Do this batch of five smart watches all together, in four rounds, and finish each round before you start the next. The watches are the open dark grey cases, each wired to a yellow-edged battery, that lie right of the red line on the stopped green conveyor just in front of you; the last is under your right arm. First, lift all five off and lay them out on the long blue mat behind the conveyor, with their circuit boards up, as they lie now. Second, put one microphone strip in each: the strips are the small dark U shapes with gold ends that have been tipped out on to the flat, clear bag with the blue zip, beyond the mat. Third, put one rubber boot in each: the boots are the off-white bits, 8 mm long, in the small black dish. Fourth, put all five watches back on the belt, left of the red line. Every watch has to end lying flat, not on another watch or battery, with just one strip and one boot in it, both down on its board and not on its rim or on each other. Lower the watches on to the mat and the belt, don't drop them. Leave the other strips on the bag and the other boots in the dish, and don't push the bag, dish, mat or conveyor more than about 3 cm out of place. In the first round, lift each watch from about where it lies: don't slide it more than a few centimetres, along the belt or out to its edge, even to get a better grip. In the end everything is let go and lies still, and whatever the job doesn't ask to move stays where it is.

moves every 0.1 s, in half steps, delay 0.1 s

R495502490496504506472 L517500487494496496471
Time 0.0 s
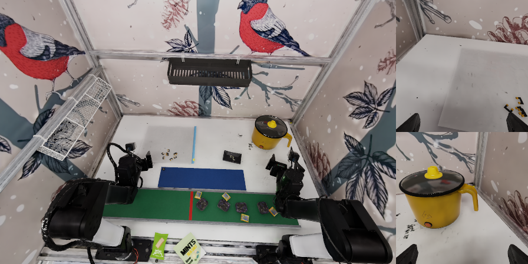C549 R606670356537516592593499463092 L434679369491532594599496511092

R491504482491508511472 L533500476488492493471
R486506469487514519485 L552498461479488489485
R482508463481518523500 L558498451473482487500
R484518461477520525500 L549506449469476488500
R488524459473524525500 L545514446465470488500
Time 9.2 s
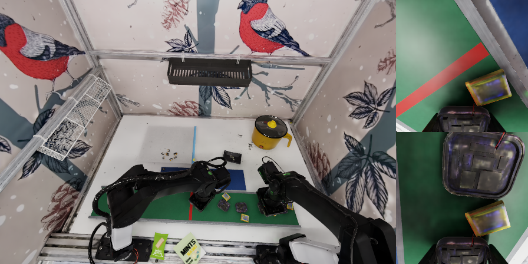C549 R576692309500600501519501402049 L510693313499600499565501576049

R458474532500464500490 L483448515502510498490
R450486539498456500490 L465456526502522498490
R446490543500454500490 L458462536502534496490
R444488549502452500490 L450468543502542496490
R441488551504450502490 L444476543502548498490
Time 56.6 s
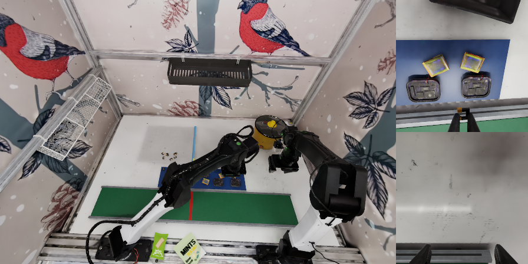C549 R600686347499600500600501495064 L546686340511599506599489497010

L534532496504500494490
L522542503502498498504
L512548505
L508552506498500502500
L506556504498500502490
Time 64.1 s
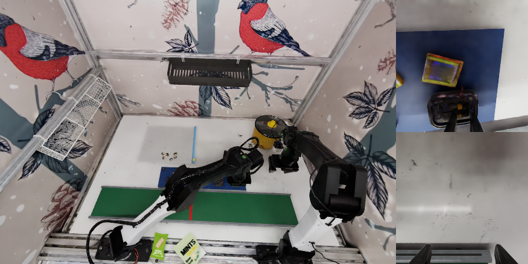C549 R600686347499600500600501495064 L554699337516598508599485493015

L498446502
L496436502502500498500
L466454508498506508500
L435474513493512520500
L413478527491518524500
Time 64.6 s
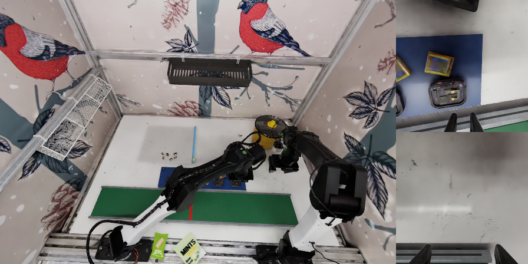C549 R600686347499600500600501495064 L554691338517598509598483492015

L404484535491520524500
L393502530488524531500
L417502512487522525500
L422492510491524518505
L423490514493526514505
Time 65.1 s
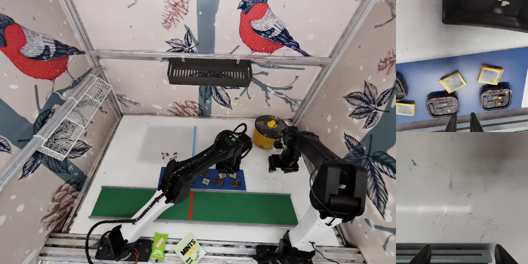C549 R600686347499600500600501495064 L539690347505600503599495484016

L413486521493528512500
L437466527500522502500
L440454535504522496500
L440454533508524492500
L430460536506526494500
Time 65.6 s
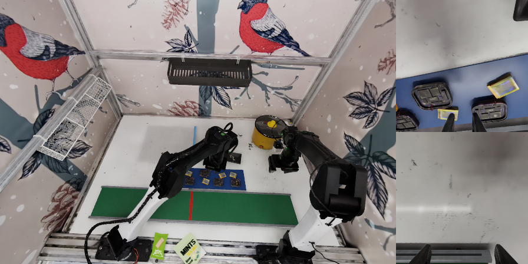C549 R600686347499600500600501495064 L523693350496600496596502472020

L446464533508522492500
L446466541508522492500
L442472537508526492500
L432472538508528494500
L444468533508524494500
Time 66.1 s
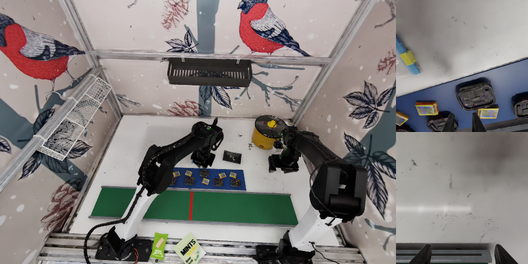C549 R600686347499600500600501495064 L509692356497600495592501461020

L444466535508524494500
L442466535508526494500
L430470536506528496500
L442470531506522496500
L440470531508524496500
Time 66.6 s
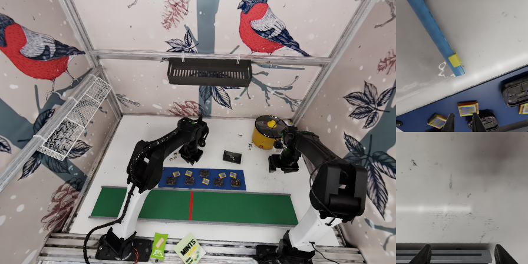C549 R600686347499600500600501495064 L495692362498600495587500450020

L437470529508526496500
L428470534506528496500
L440468531506524496500
L441480529506526496500
L449488525506528496500
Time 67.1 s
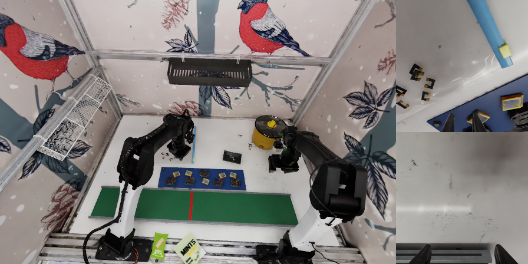C549 R600686347499600500600501495064 L480692369498600496580499440020

L451492523506528498500
L457490522508524498500
L465488522508520496500
L479494515506518496500
L491494511506516496500
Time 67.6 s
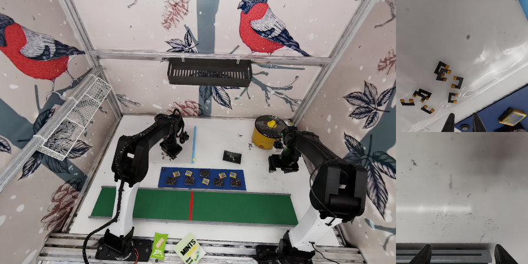C549 R600686347499600500600501495064 L472695372498600496573498431020

L498498506506512498500
L500500504506510498500
L500500506506508498500
L498498506506508498500
L498498508504508498500
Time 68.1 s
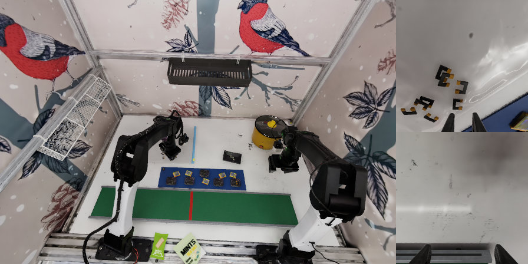C549 R600686347499600500600501495064 L471698372499600497568499427020

L498494506504506498500
L498492506
L498492504
L498492502
L498490500
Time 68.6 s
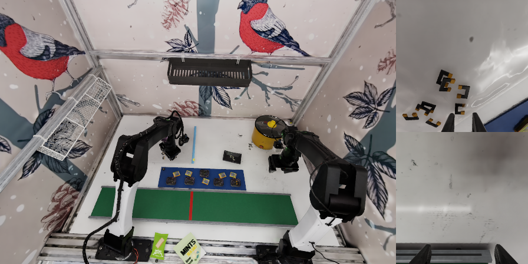C549 R600686347499600500600501495064 L471699373499600498566499425020

L498490500
L498490500
L498490500
L500492500
L500492500
L502492500
L502492500
L502492500
L502496500
hold
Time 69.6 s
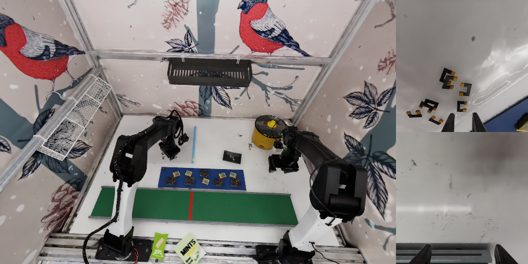C549 R600686347499600500600501495064 L470697374499600499566500425020

hold
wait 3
L498508500500506500500
L498514500502510500500
L496520502504514500500
L498514506504512498500
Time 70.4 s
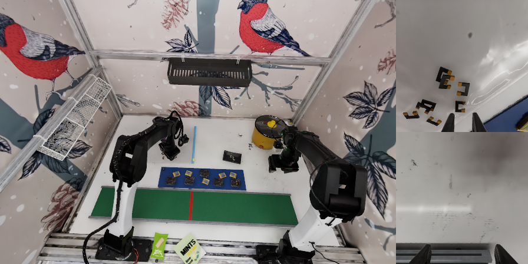C549 R600686347499600500600501495064 L470699372499600498564499423020

L501510512506508498500
L501508514508504498500
L501508510
L500506508
L501502510
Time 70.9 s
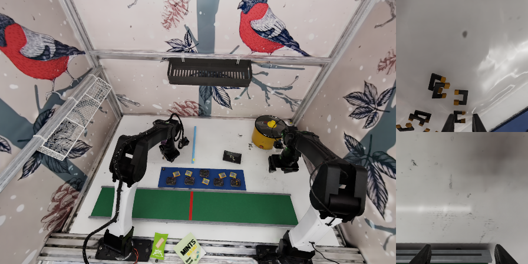C549 R600686347499600500600501495064 L470702372499600499561500421020

L500504508
L498502506
L498502506
L498502506
L498502506
L498502506
L500502504
L500502502
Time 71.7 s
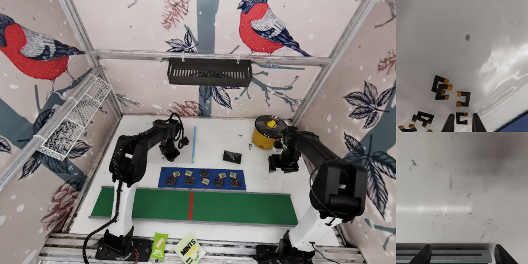C549 R600686347499600500600501495064 L470702373500600500561500420020

hold
hold
L500502502500500500486
L500502502500500500486
L500502500498500500494
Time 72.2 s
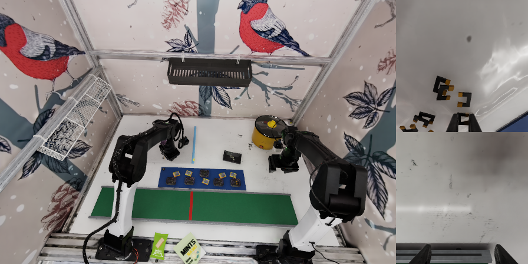C549 R600686347499600500600501495064 L470702374500600501561501420011

hold
L500502496
L500502496
L500502498498500500504
hold
L500486500
L500468500
L500450500
L500438498
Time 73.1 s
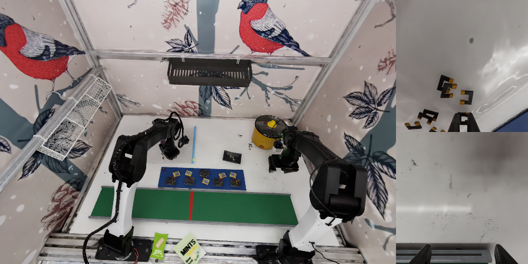C549 R600686347499600500600501495064 L470699375500600502561501420010

L515438485498494500500
L531440476498490500500
L556452461500480500500
L576462454500472500500
L585470449502468500500
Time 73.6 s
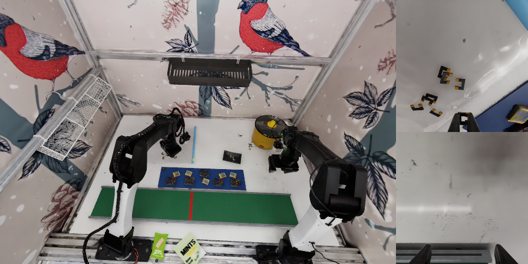C549 R600686347499600500600501495064 L474693372500600500564500424010

L585476449502464500500
L580478454502460500500
L578478454504458500500
L552478469504466500500
L557478471504466498500
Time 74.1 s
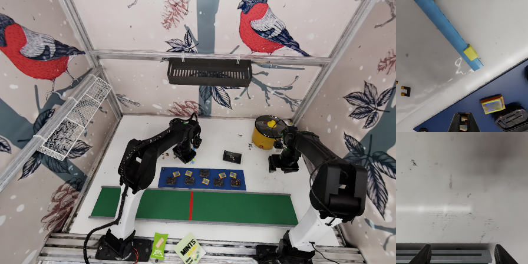C549 R600686347499600500600501495064 L491693363499600499576500435010

L563478471504464498500
L574482464504460500500
L558488469502470500500
L560498463500470502500
L560506461498466502500
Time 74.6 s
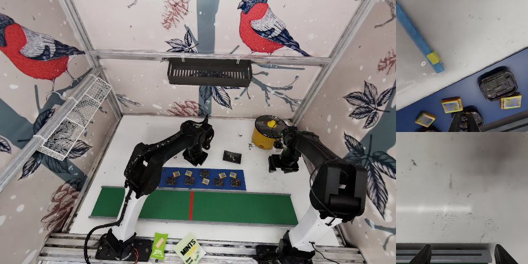C549 R600686347499600500600501495064 L504689357501600502586500448010

L570510458496462504500
L552512465496470504500
L556514461496470504500
L556512457494466504500
L568510456496462504500
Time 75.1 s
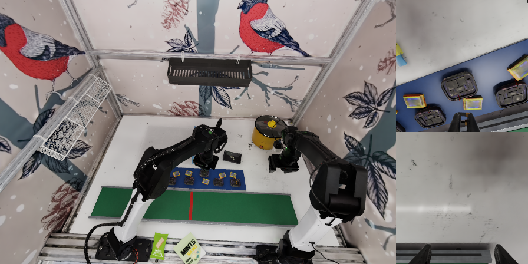C549 R600686347499600500600501495064 L516688351502600501593499463010

L552512463496470504500
L546520460494472506500
L536524464494470506500
L536526470496470506500
L530526470496472506500
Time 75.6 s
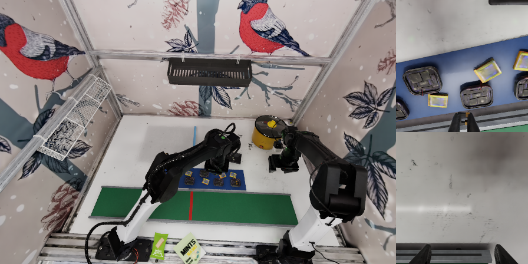C549 R600686347499600500600501495064 L528689345502600501598498480010

L527524473496478506500
L519520477496484504500
L511522483496486504500
L505526488496486506500
L505532488498488506500
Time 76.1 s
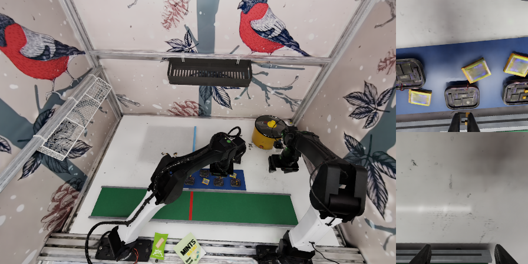C549 R600686347499600500600501495064 L532691343502600500599498489010

L505534488498488506500
L505534488498490504500
L505536486498490504500
L503536488498492506500
L503530488498496504500
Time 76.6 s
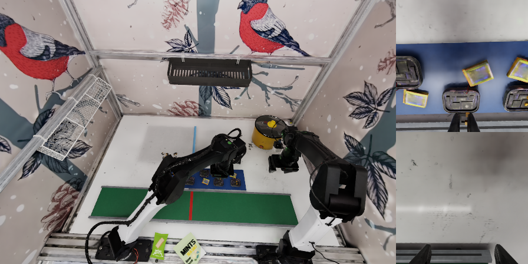C549 R600686347499600500600501495064 L532693342501600500600499495010

L503524490
L501524490
L501522490
L499522488
L501518490
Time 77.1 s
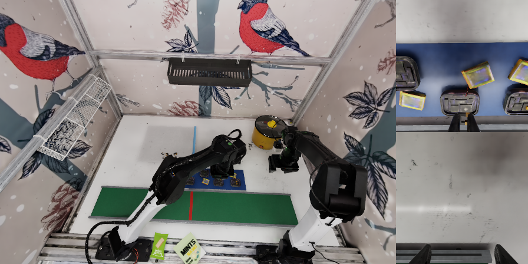C549 R600686347499600500600501495064 L533694342501600500600499496010

L500516494
L500510498
hold
hold
hold
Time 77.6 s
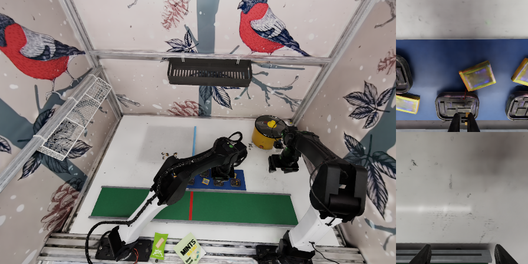C549 R600686347499600500600501495064 L533697341500600499600500496010

L498498502
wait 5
L500504500
L502508496
L504510496
L504510498
L506510500
L506510498
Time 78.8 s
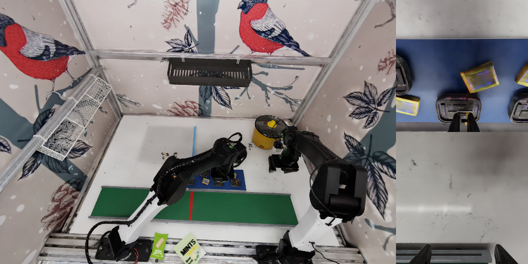C549 R600686347499600500600501495064 L533698340500600499600500496010

L504510498
L504508498
L504506498
L504506498
L504504498
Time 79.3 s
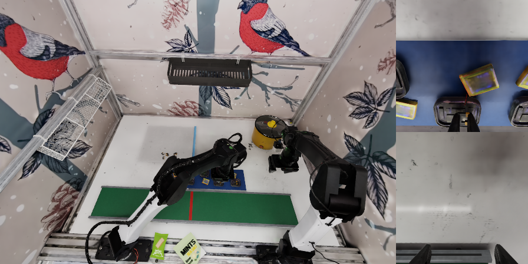C549 R600686347499600500600501495064 L533699340500600499600500496010

L504504498
hold
hold
hold
hold
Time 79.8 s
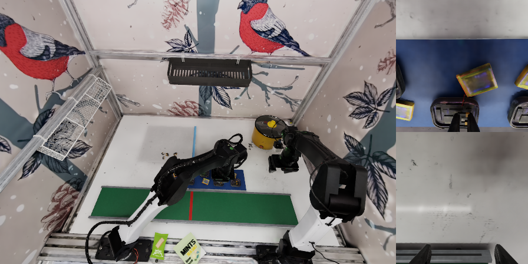C549 R600686347499600500600501495064 L534699340500600499600500496010

hold
hold
L500498500500500500514
L500498500500500500506
hold
hold
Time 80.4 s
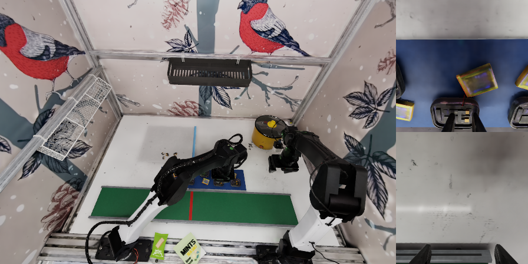C549 R600686347499600500600501495064 L534699340500600499600500496016

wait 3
L500484500
L500468500
L500452500
L498442500
L478448505498496502500
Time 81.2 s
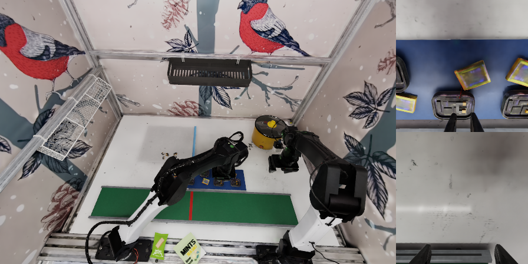C549 R600686347499600500600501495064 L535695341501600500600499496016

L461458512498494504500
L437472525496488504500
L420474542498482502500
L415466551502480498500
L423456558506480494508
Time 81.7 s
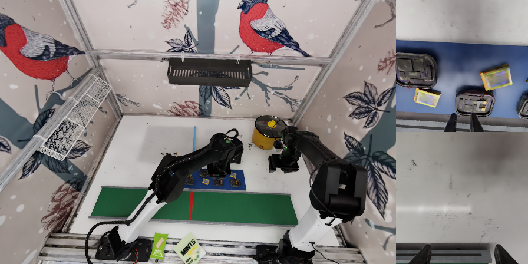C549 R600686347499600500600501495064 L526694343496600496600504502016

L433452558509482489508
L437456557509482489500
L431464556510482491500
L429466558508482492500
L429466558510484491500
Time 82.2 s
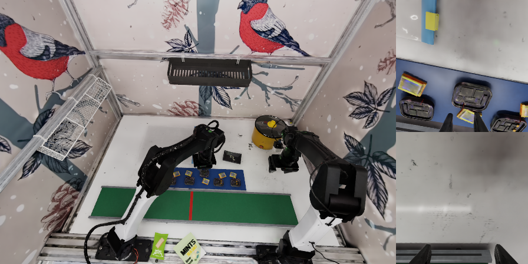C549 R600686347499600500600501495064 L509693354496600495598505519023

L429464558510484491500
L429462556510484491500
L431462554510484493500
L429464554508484494500
L425466554508484494500
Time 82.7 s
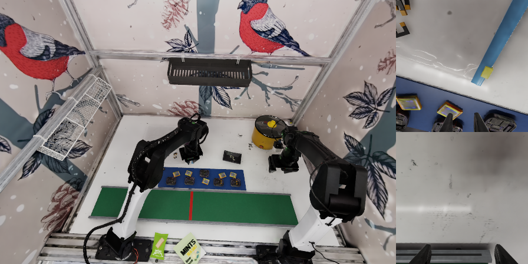C549 R600686347499600500600501495064 L494693365497600496594504533023

L425466554508484494500
L432476550508484496500
L444484543508486496500
L458490538508488496500
L468496534508490496500
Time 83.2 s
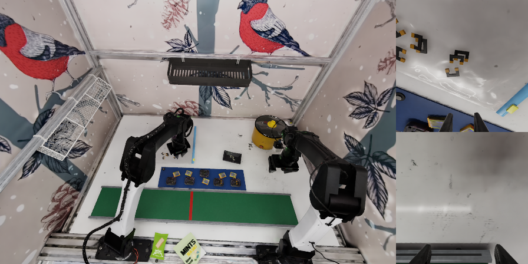C549 R600686347499600500600501495064 L481693372498600496590503544023

L472498530508490496500
L481506523506492496500
L487512517504494498500
L492518508502494498500
L492522504500494498500
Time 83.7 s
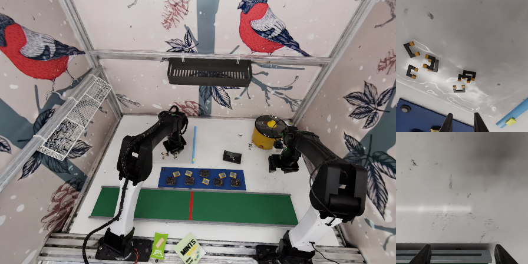C549 R600686347499600500600501495064 L477693376500600499588501548023

L492524504500492500500
L490524507500492500500
L490518507502492498500
L490514505
L490508505
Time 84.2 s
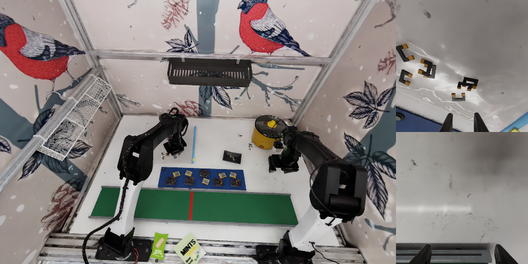C549 R600686347499600500600501495064 L477697376499600499586501551023

L492500506
L494498506
L494498504
L494498502
L496498500
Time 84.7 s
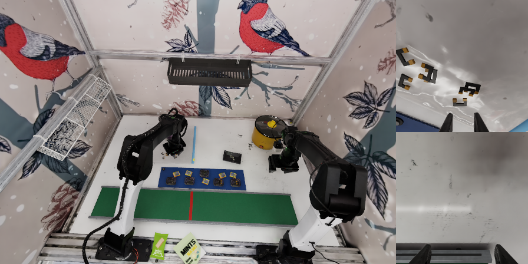C549 R600686347499600500600501495064 L476698377500600499586500552023

L500496500
L502494500
L504492502
L504492500
L504492500
L502492500
L502492502
L502492502
L502492502
L502494502
L502494502
L502494502
L500494502
L502494502
L500494502
L500494502
L500496500
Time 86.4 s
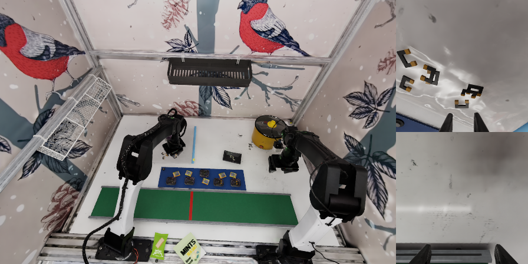C549 R600686347499600500600501495064 L476698377500600499585500552023

hold
hold
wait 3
L498508500500498500500
L498516500500494500500
L496522500502492500500
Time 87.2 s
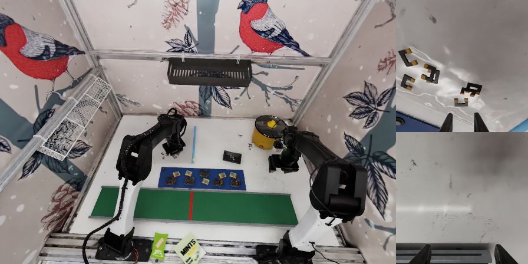C549 R600686347499600500600501495064 L476697377500600500585500553023

L496522500502492500500
L496524500502494500500
L496522502
L496520502
L496518502
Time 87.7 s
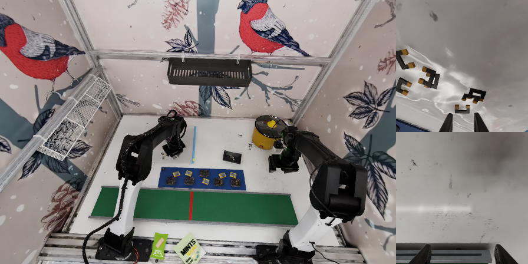C549 R600686347499600500600501495064 L476700376501600500584499555023

L496514502
L496514500
L496514498
L494512498
L494512498
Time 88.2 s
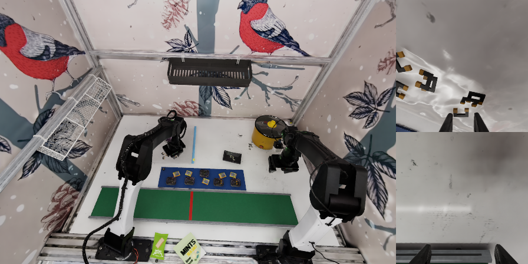C549 R600686347499600500600501495064 L476701377501600501584499555023

L494512496
L494510498
L496508500
L496504502
L498504502
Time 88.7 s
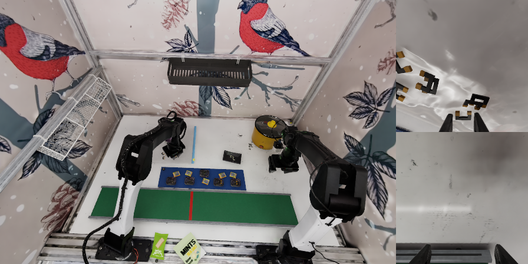C549 R600686347499600500600501495064 L476702376501600501583499555023

L498504502
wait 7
L498502500498500500485
L500502500498500500485
L502502500500500500492
L504502498498502500495
L504502498498502500495
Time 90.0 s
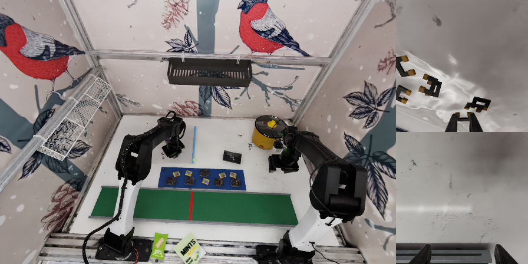C549 R600686347499600500600501495064 L475702377501600501583499556014

L504502496498502500495
L504502498498502500504
L504502500
L504484500
L502468498
L500450494
L497440490
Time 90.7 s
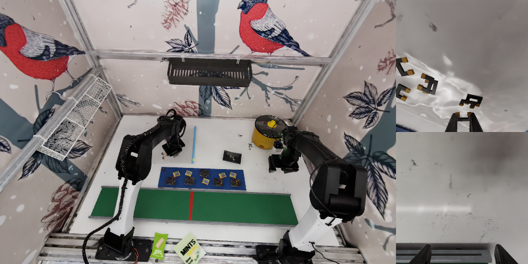C549 R600686347499600500600501495064 L476699378501600503583497556014

L509440476496506502500
L522444465496510502500
L543456450496520502500
L563458443498528500500
L569458442502532500500
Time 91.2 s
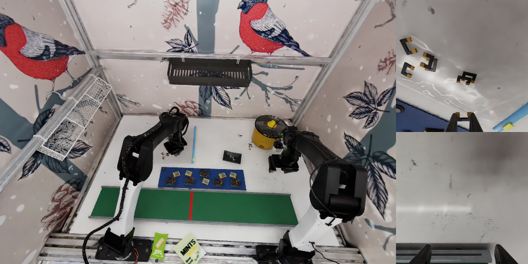C549 R600686347499600500600501495064 L481694374500600499587501550014

L569462442502534500500
L565468439502532500500
L563474439500532500500
L563476437500534500500
L565476441502534500500
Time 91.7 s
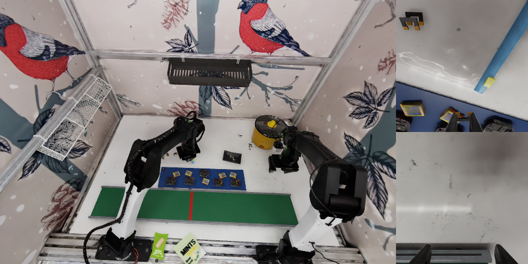C549 R600686347499600500600501495064 L497692364500600499595500530014

L561476443502532500500
L538476458502524500500
L528484466502522500500
L525490471502522500500
L523496473502522500500
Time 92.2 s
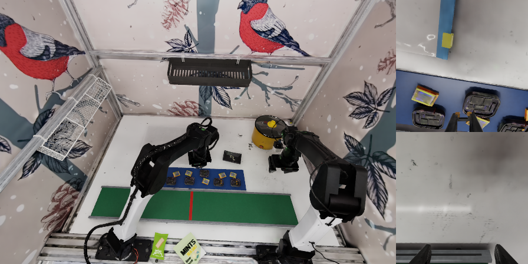C549 R600686347499600500600501495064 L508692356500600499599500514014

L523500475500522500500
L523502477500518500500
L513508485500516500500
L506512492500512500500
L502518494500512500500
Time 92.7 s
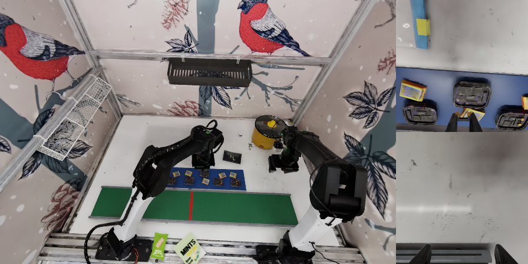C549 R600686347499600500600501495064 L512692352500600499600500504014

L502524492500510500500
L502526492500512502500
L502524492500510502500
L502518494500508502500
L500516492498506502500
